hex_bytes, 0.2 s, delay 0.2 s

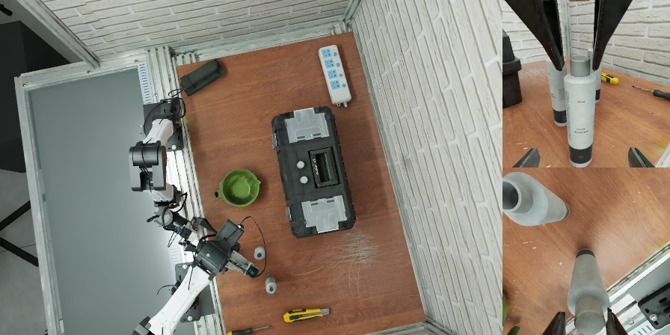R -77 1169 -121, 16 98 -10, -50 -1 -87, 33. L -146 1231 -90, 87 0 -49, -49 0 -87, 70. Camera 1332, -1 99 13, 100 1 0

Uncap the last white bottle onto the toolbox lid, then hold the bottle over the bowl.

8118068147F775E7F8A5379F7FA8CA80C8057F842A
